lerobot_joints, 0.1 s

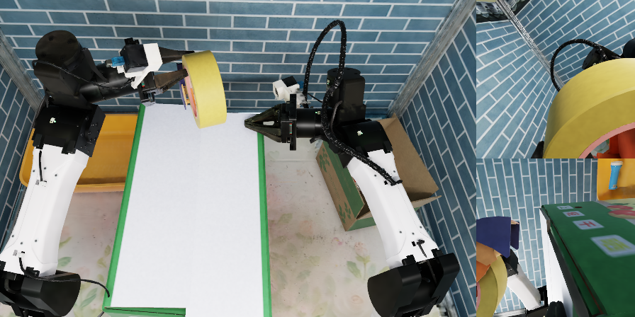R joints 12 110 115 -33 -68 64, 423 -53 396, 12 98 -17, -4 -17 -99, 0. L joints -12 112 131 -7 64 23, 439 59 539, 24 -97 8, -80 -25 -55, 24. Camera -5 5 963, 52 -5 -85, -2 -100 4
{"right_j1.pos": 12.1, "right_j2.pos": 109.6, "right_j3.pos": 114.6, "right_j4.pos": -33.2, "right_j5.pos": -68.4, "right_j6.pos": 64.1, "right_grip.pos": 0, "left_j1.pos": -11.6, "left_j2.pos": 112.0, "left_j3.pos": 130.6, "left_j4.pos": -6.9, "left_j5.pos": 63.7, "left_j6.pos": 23.4, "left_grip.pos": 25}

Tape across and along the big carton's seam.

{"right_j1.pos": 12.2, "right_j2.pos": 110.9, "right_j3.pos": 113.1, "right_j4.pos": -36.2, "right_j5.pos": -66.4, "right_j6.pos": 64.1, "right_grip.pos": 0, "left_j1.pos": -11.7, "left_j2.pos": 112.3, "left_j3.pos": 130.5, "left_j4.pos": -9.6, "left_j5.pos": 64.8, "left_j6.pos": 25.7, "left_grip.pos": 0}
